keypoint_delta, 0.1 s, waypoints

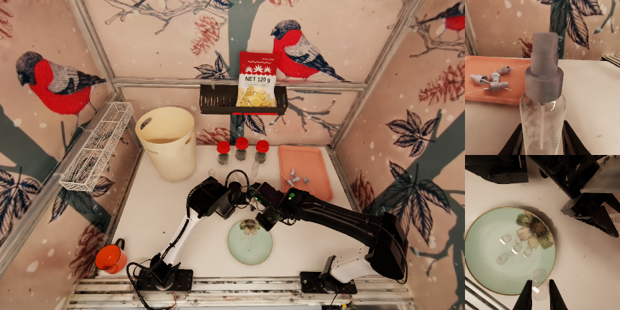R 141 777 343, -20 96 22, 71 -1 71, 16. L 196 866 488, 100 5 5, 5 0 -100, 35. Camera 916, 2 75 66, 100 -3 0

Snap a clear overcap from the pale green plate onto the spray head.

R528466551535508490513508466 L500502499499504523500504481
